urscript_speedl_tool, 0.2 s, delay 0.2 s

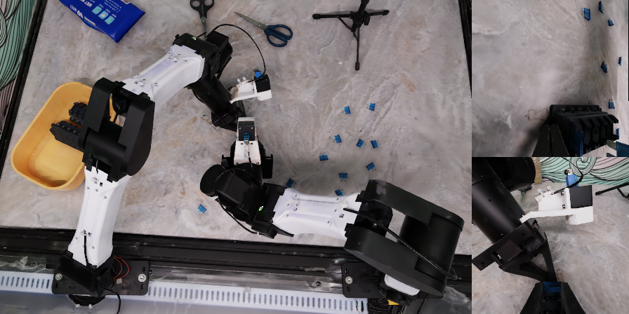R 2 768 292, 0 38 92, 100 -1 0, 17. L -2 826 333, 57 71 -42, 11 -57 -82, 0. Camera 845, -3 95 31, 100 3 0

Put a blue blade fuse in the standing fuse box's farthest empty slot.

speedl(in_tool([-0.021, -0.001, 0.006, -0.01, -0.02, -0.03]), a=5) # right
rq_move(248) # right
speedl(in_tool([0.000, 0.000, 0.000, 0.00, 0.00, 0.00]), a=5) # left
rq_move(255) # left
